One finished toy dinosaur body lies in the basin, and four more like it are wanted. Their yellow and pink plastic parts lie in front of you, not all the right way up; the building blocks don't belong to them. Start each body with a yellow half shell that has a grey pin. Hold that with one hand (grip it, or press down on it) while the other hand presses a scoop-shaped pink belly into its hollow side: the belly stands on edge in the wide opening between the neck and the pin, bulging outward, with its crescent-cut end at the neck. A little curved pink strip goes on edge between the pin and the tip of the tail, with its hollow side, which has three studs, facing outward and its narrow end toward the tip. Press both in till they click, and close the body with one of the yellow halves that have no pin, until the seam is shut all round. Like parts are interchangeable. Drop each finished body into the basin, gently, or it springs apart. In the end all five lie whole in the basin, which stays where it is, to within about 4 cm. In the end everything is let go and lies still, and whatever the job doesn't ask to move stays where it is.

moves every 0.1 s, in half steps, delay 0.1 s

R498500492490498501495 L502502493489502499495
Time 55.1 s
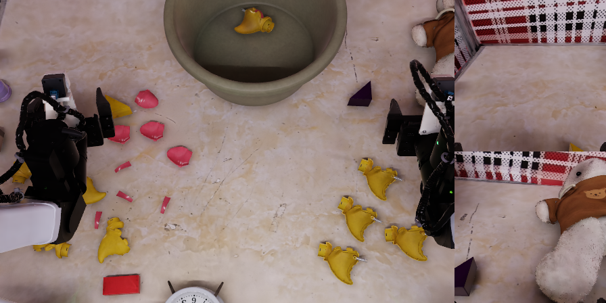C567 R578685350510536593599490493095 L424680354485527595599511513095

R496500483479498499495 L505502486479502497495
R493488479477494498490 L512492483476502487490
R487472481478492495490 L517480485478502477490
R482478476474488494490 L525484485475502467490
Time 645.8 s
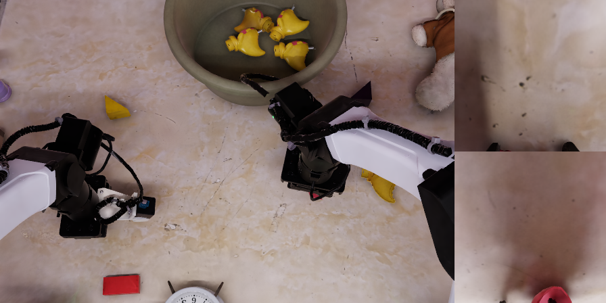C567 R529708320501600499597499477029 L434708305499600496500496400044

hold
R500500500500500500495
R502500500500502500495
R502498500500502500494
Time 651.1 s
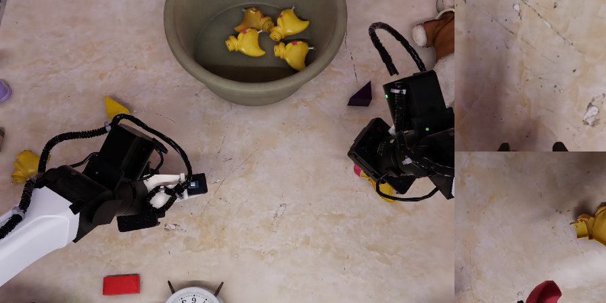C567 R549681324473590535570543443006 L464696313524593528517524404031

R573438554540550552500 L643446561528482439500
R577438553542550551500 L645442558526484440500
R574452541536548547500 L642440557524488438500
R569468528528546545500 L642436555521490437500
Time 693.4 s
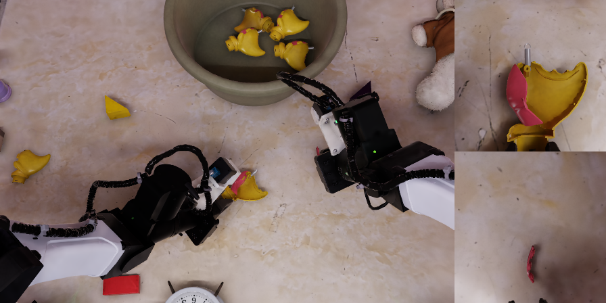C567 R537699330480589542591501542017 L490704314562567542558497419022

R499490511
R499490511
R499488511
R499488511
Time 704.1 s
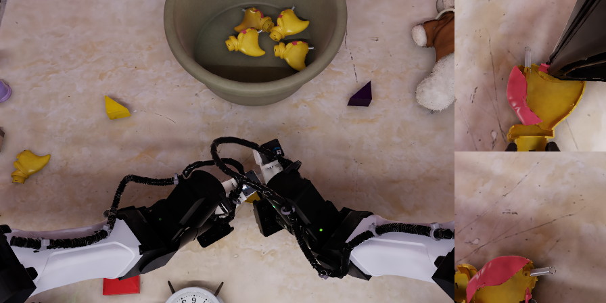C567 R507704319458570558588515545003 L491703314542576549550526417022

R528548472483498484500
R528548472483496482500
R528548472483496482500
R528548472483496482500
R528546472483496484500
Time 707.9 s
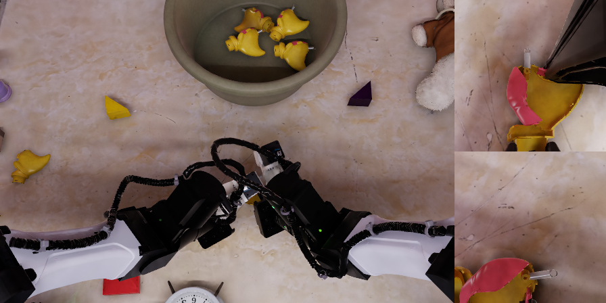C567 R507705318459571557588516544003 L492703314544576548549525417022

R543566450473496476500
R543568450473496476500
R541566450473496476500
R541566450473496476500
R543566450473496476500
R543566450473496476500
R529542468482498484500
R513516486492500494500
R508508492497500497500
R502498500500500500500
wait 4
R501498498500500500514
R501498498500500500507
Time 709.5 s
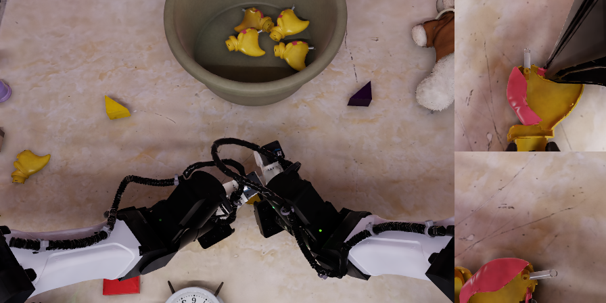C567 R507705318459571557588516544005 L492703314544576548549525417022

hold
R495490505
R497490505
R497492505
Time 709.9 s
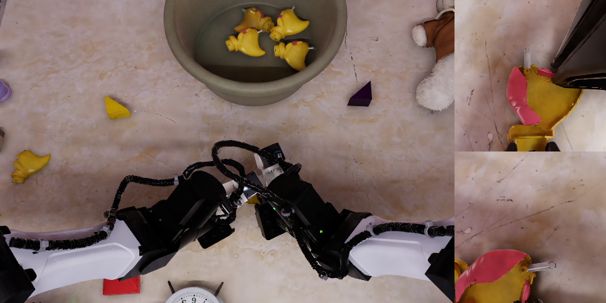C567 R508706317459572556588515545011 L492703314544576549549525417022

R497492505
R497492505
R497492503
R497494503
R497494503
R518488483494502493500
R540484463490504486500
R562476435488500486500
R576474417489498490500
R568466419491494498500
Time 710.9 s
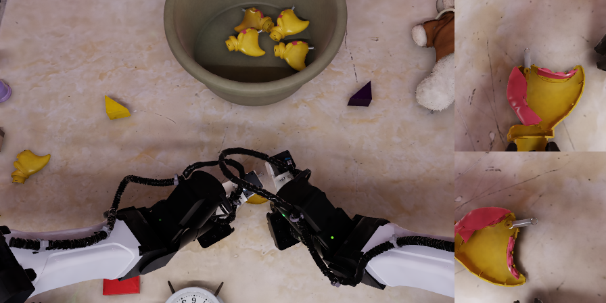C567 R516705310465579550589512544011 L492703314543576549550525417022

R554462427491490504500
R533468444483484506500
R524476455476480504500
R514478467470476505500
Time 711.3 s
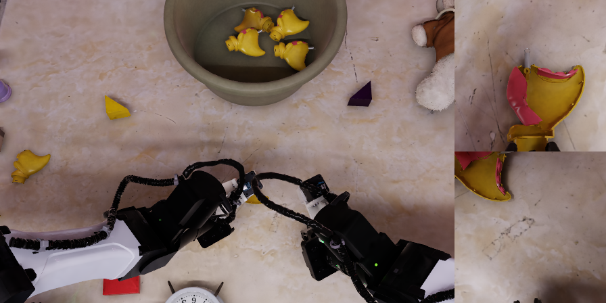C567 R527701297464583542587514547011 L492703314543576549550526417022

R504470474468472510500
R491452490469472518500
R485446500471470526500
R485450508470472530500
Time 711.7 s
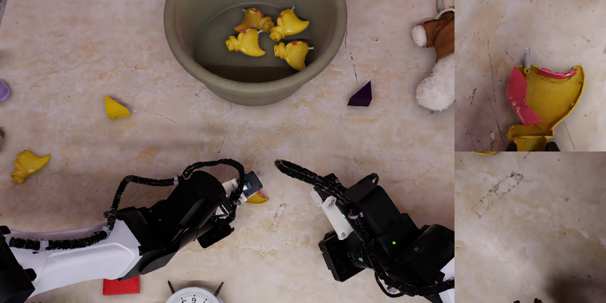C567 R533700293462590522585524548011 L492703314543576549550526417022

R486456510469472534500
R482458519471474542500
R478456528475476550500
R476458543482482558500
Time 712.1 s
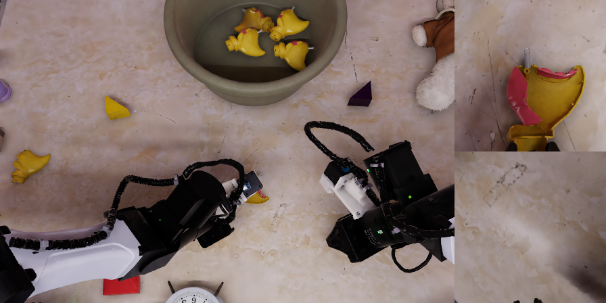C567 R535697294451587500578544544011 L492703314543576549550526417022

R475460556487486563500
R477470574497494563500
R482482591505500561500
R475494591508502548500
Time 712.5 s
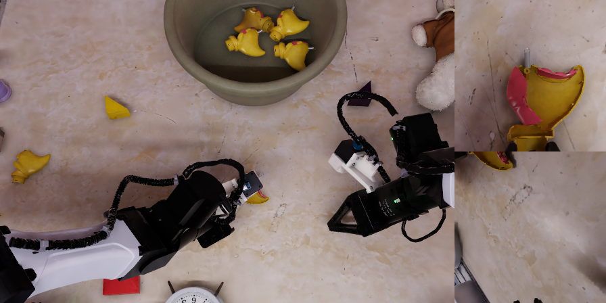C567 R536697301432572487565567534011 L492703314543576549550525417022

R469502590507502537500
R466498570511498526500
R472494552511498520500
R478488536514498515500
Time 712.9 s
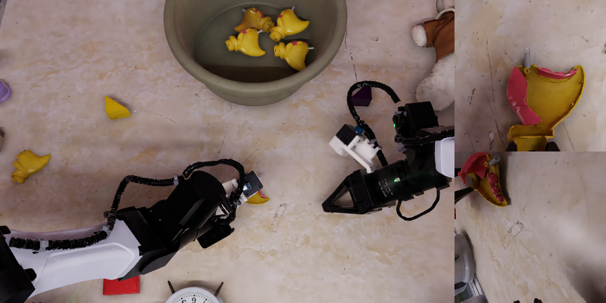C567 R535700309423562486557577528011 L492703314543576549550525417022

R481486532514498513500
R483486529515498511500
R483488529513498511500
R483488529513498511500
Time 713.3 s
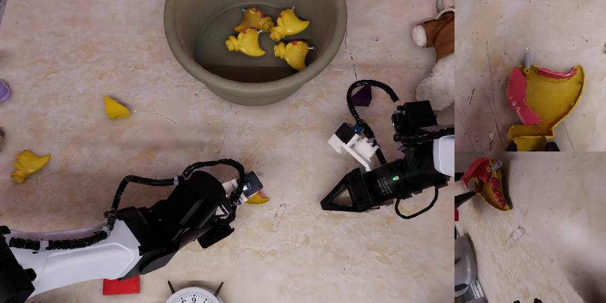C567 R534700310422561486556578528011 L492703314543576549550525417022

R485488529513498511500
R485488524513498509500
R492492517508498506500
R496496507
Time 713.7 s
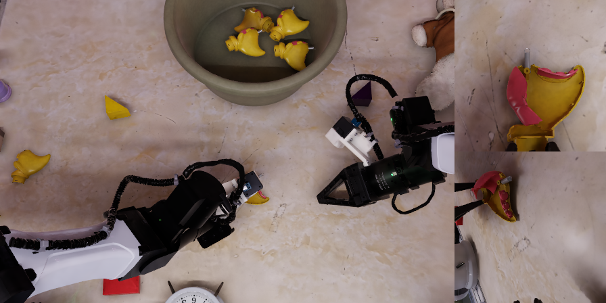C567 R532699313420559488553579532011 L492703314543576549550525417022

hold
hold
hold
hold
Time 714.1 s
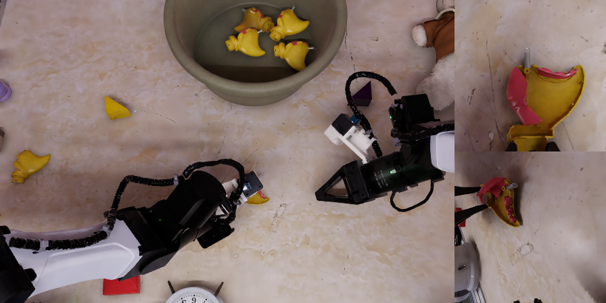C567 R532699314419558489552579533011 L492703314543576549550525417022

L500502502502500500514
L500500502502500500514
L500500502502500500509
L503498503
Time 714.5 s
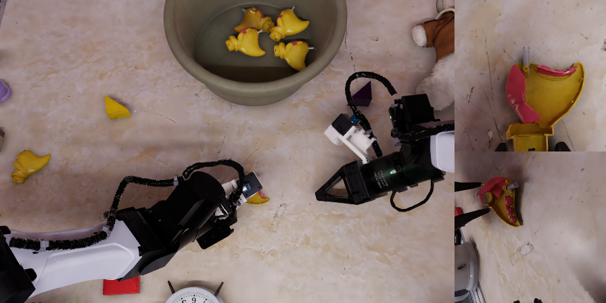C567 R532699314419558489552579534011 L492703314543576549549525417034

L503498503
L503498503
L468500481493496512500
L434504461484494527500
L417496459481488530500
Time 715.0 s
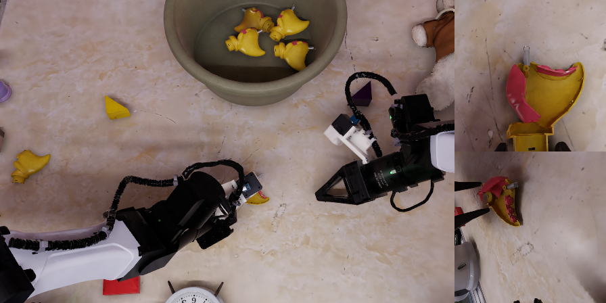C567 R532699313419558489552579533011 L490703313542577548549525417034

L413486466481482530500
L405490476478476528500
L397488485478470526500
L393480494477468524500
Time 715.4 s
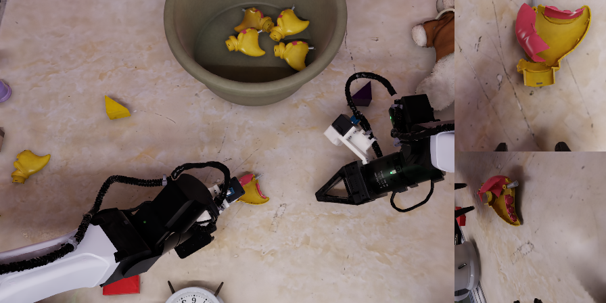C567 R532699313419558489552579533011 L479701308530585543551524418034

L392474496476468520500
L385474500474466519500
L381474501471466516500
L377476502470466512500
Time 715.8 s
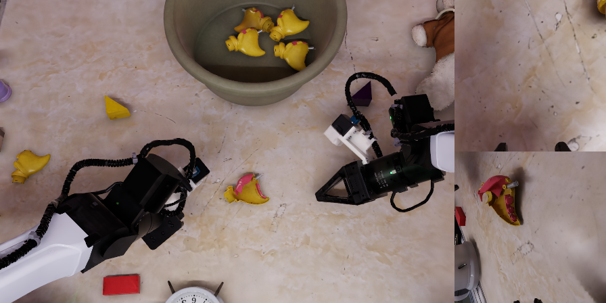C567 R532699313419558489552579533011 L463698311514591539564522427034

L379476502469468510500
L383480501469470508500
L386482500468474504500
L386486500466474502500
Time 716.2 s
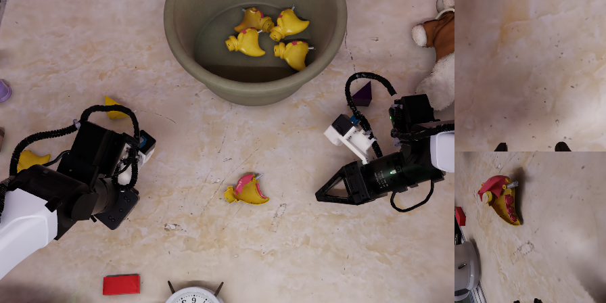C567 R532699313419558489552579533011 L442694315502595530579517441034

L387492495463474501500
L389494493462474497500
L388496491461474493500
L384496505465472490500
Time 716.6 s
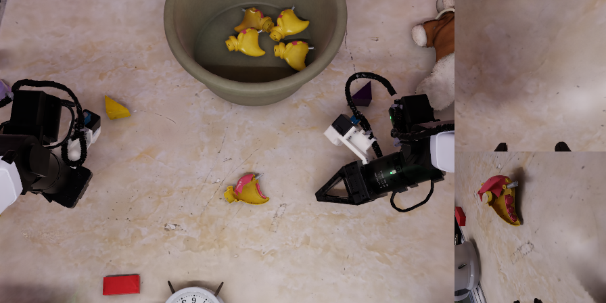C567 R532699313419558489552579533011 L422693318497599516590510457034

L379498520470470487500
L379512528478472487500
L380526530484474487500
L433532504485486489500
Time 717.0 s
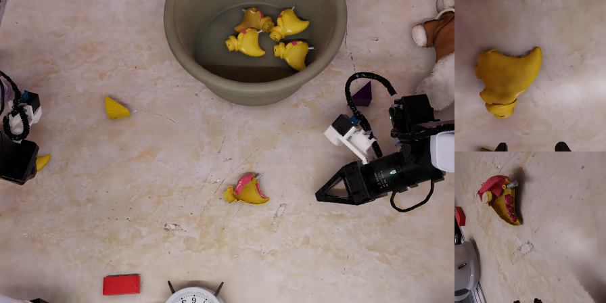C567 R532699313419558489552579533011 L399695325498600505597503476034

L480528486485496489500
L512510481489502490500
L517504485492504492500
L517502485492502492500
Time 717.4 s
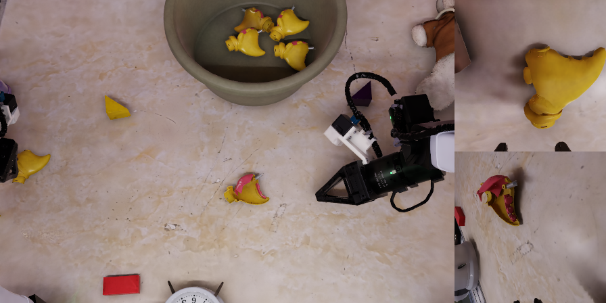C567 R532699313419558489552579533011 L391699326500600501598500482034

L516502483492502492500
L516502483492502492500
L515502484492502494500
L515502484492502494500
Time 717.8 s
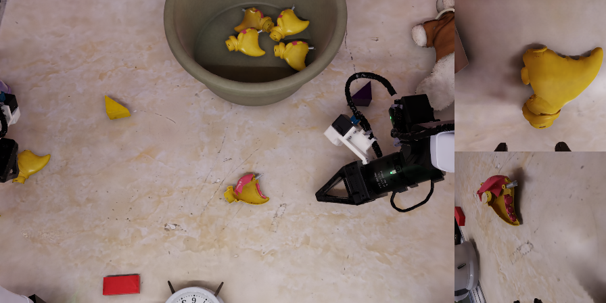C567 R532699313419558489552579533011 L392699325501600501598500481034

L511502487493500496500
L508502492495500497500
L505502497
hold
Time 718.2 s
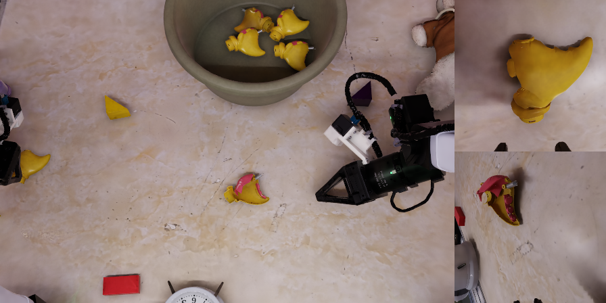C567 R532699313419558489552579533011 L393699324503600498598497480034

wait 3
L497512503
L494524501
L495530503
L495532503
